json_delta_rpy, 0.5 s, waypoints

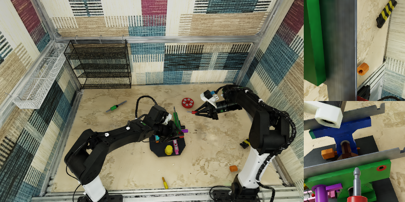R 358 -173 187, 5 91 -41, 98 -12 -15, 14. L 253 -71 150, 3 -84 -54, 4 -54 84, 23. Camera -147 70 872, 65 -2 -76, -4 -100 -1

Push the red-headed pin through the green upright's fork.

{"right": {"position": {"x": 45.2, "y": 19.4, "z": -63.4}, "rotation": {"roll": -6.1, "pitch": -7.7, "yaw": 11.5}, "grip": 0.00}, "left": {"position": {"x": 0.1, "y": 0.1, "z": 1.4}, "rotation": {"roll": -0.1, "pitch": 0.3, "yaw": 0.1}, "grip": 0.19}}
